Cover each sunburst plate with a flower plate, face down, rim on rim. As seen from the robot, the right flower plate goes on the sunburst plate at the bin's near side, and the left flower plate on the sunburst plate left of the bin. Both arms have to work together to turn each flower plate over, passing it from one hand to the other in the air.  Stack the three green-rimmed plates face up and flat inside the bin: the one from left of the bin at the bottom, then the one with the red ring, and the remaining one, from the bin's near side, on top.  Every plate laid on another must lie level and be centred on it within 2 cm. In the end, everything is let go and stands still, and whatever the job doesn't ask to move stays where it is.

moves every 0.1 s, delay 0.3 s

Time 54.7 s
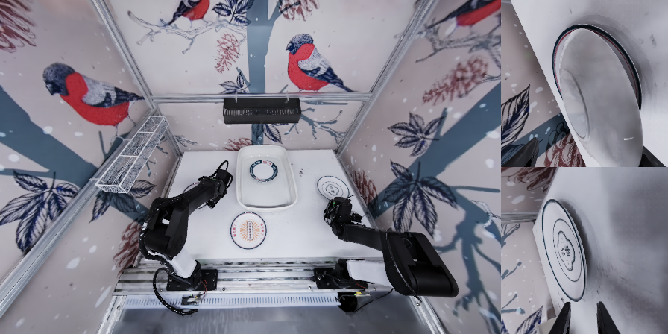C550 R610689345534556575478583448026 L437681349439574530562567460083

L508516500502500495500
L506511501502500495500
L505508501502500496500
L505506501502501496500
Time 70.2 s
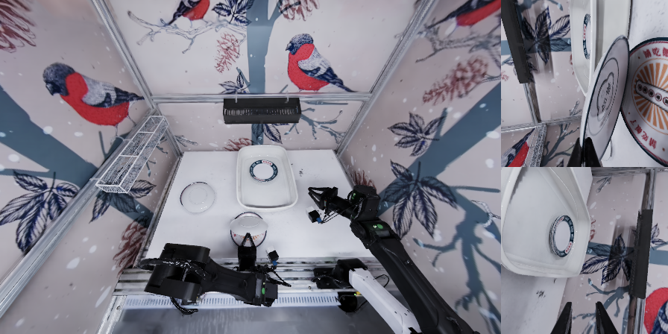C550 R562642334439535571477406527023 L498668298503520598498598481004

L498502500
L498502500
L498502500
L498502500
L498502500
L498502500
L498502500
L498502500
L499502500
L499496500492499500540
L499491501484499500540
L500493499474499498540
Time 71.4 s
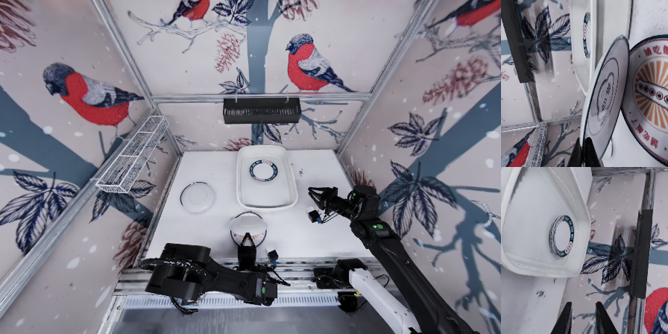C550 R562642334439535571477406527024 L498668299502519598498598481004

L503498496468500498540
L508518490464501499534
L512533485462502499515
L512545483462502498500
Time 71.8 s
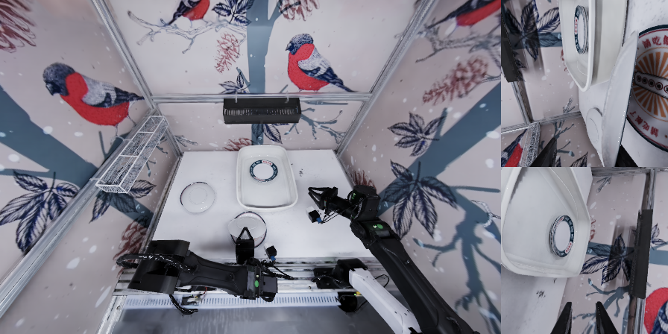C550 R562642334439535571477406527024 L495666300499533594498594467059

L513548484462501496500
L513542487469502495500
L514536489474503494500
L515522490483504494500
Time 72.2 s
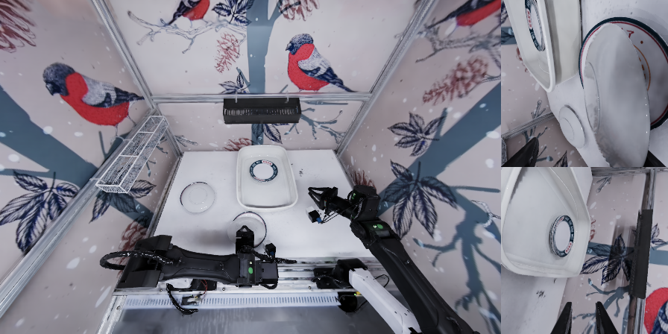C550 R562642334439535571477406527024 L494674298495563577497577437083

L516512492490504494500
L516505494495504494500
L514503496497503495500
L512502497498502495500
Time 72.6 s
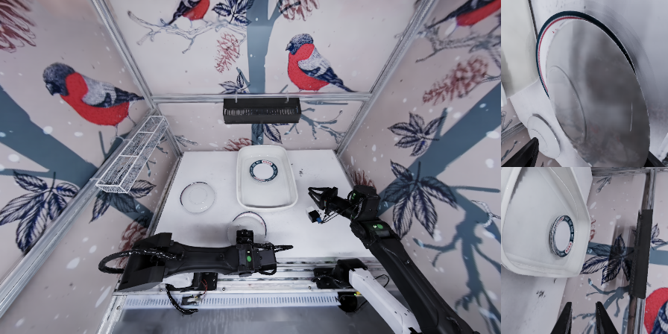C550 R562642334439535571477406527024 L494684296494579561499561421083

L511501497498502495500
L510501498499501496500
L507500498499501497500
L504500499
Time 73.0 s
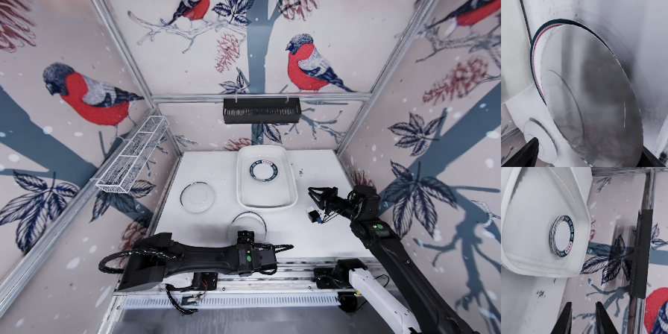C550 R562642334439535571477406527024 L495685295496581559498559419083

L502500500
hold
hold
hold
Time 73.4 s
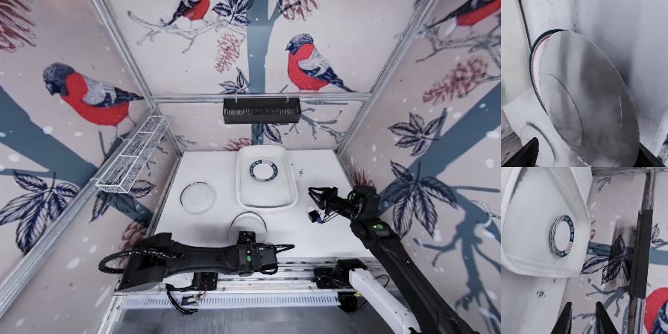C550 R562642334439535571477406527024 L497685294498582558499558418083

hold
L500504498500501503500
L501509497500501505500
L502513497500502507500
L503514497500502507500
L504510498500501506500
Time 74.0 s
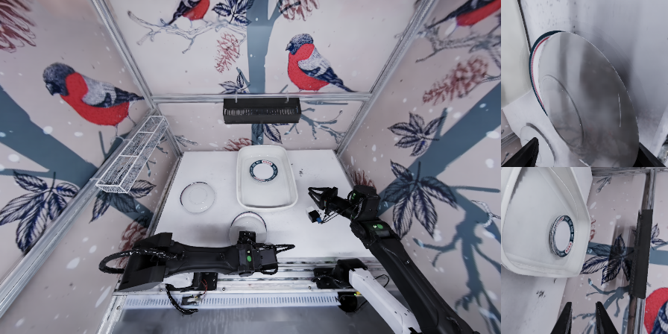C550 R562642334439535571477406527024 L497686294498582557498557418083

L505507499500501505500
L506502500
L506498500
L505496500
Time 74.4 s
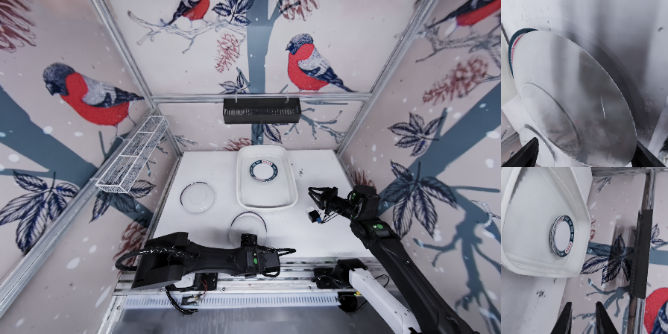C550 R562642334439535571477406527024 L496691293492582557492556418083

L505496500
L504496500
L504496500
L503497501
L501498501
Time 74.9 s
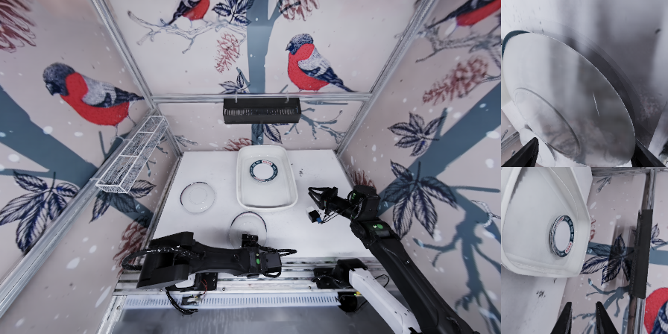C550 R562642334439535571477406527024 L497692293491582556491556417083

hold
hold
hold
hold
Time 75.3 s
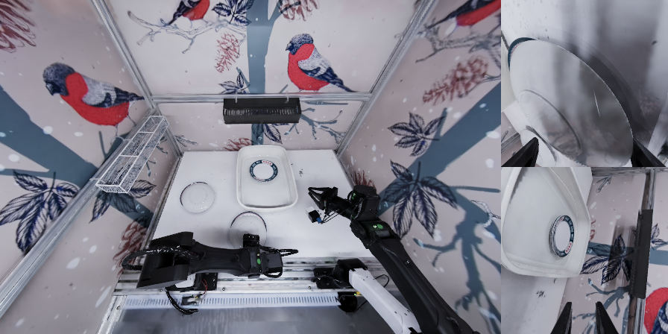C550 R562642334439535571477406527024 L498691293492582557491556418083

L499500502500499500500
L498500504500498500500
L498499507500497500500
L498499508501496499500
L499498510501495499500
L499499511501495499500
L499498511501495499500
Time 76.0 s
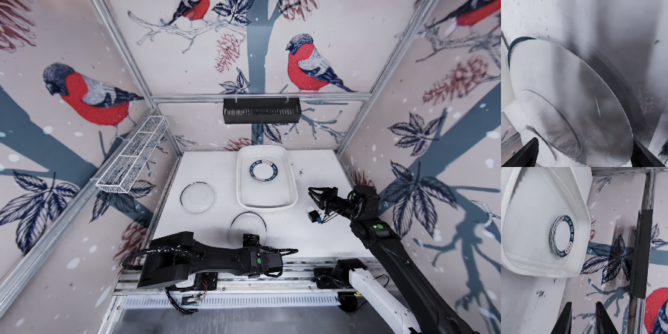C550 R562642334439535571477406527024 L498691294491582556492556417083

L499498511501495498500
L499499507501496499500
L500499505
L500499503
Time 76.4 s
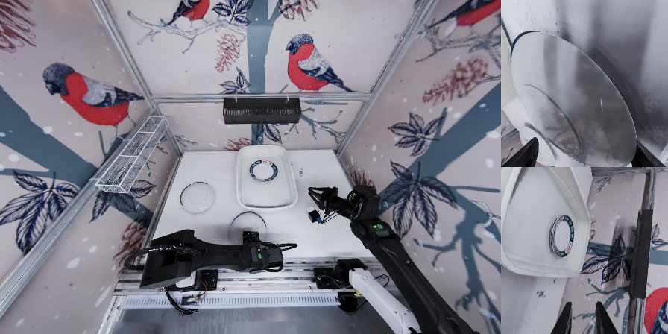C550 R562642334439535571477406527024 L498691296489582556495556417083

L500499503
L500499503
L500499503
L500499503
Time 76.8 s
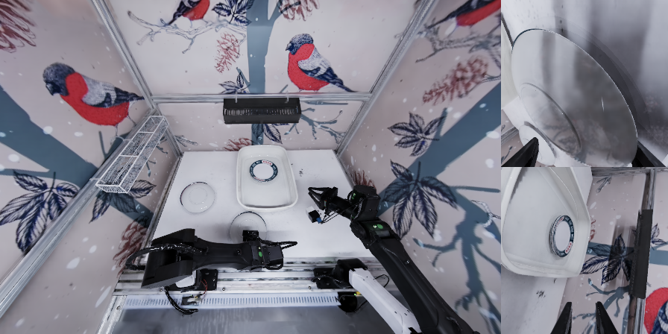C550 R562642334439535571477406527024 L497691297488582556496556417083

L500499502
L501499502
hold
hold
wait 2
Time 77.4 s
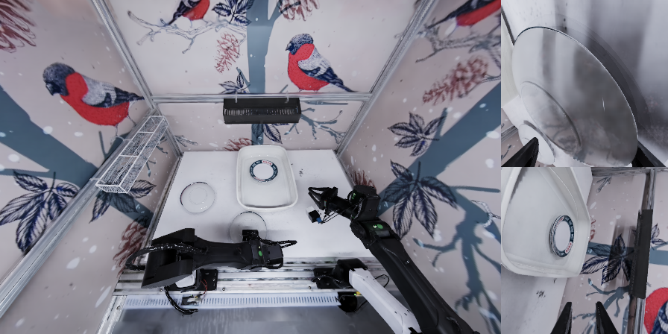C550 R562642334439535571477406527024 L497691298487582556498556417083

R500500500500500500523 L500499494
R500500500500500500523 L501499488
R500500500500500500512 L500496483
L500493480
L497487480
